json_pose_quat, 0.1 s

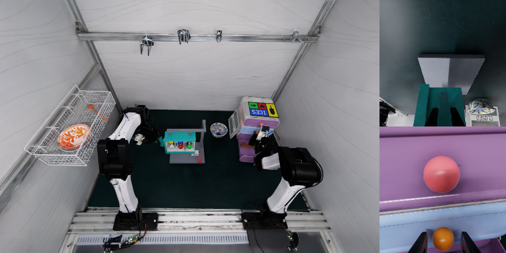R 446 -368 125, 95 -25 -17, -26 -97 -1, 37. L 364 228 144, -1 -42 -91, 100 0 -1, 10. Camera -125 64 865, 64 -2 -76, -1 -100 1
{"right": {"position": [0.446, -0.368, 0.125], "rotation": [0.079, 0.759, -0.103, 0.638], "gripper": 0.037}, "left": {"position": [0.364, 0.228, 0.144], "rotation": [0.147, 0.688, 0.693, -0.156], "gripper": 0.010}}

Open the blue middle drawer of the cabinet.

{"right": {"position": [0.446, -0.368, 0.116], "rotation": [0.079, 0.765, -0.102, 0.630], "gripper": 0.038}, "left": {"rotation": [0.146, 0.687, 0.694, -0.157], "gripper": 0.000}}
